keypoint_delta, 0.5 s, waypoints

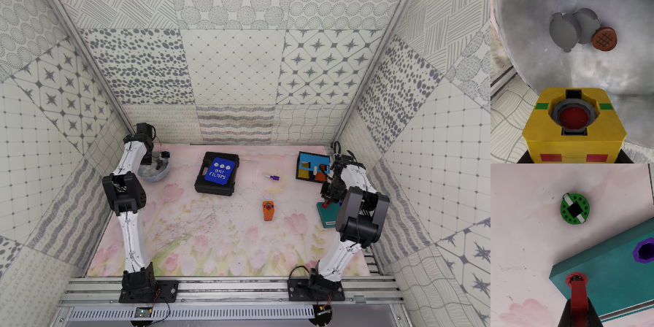R 376 809 438, 0 100 0, 90 0 -43, 11. L -512 774 656, -51 81 30, 12 41 -90, 52. Camera 878, 0 78 63, 100 -1 0

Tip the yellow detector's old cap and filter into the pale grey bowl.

R500499500510499496489499506 L501504499501497504502509484
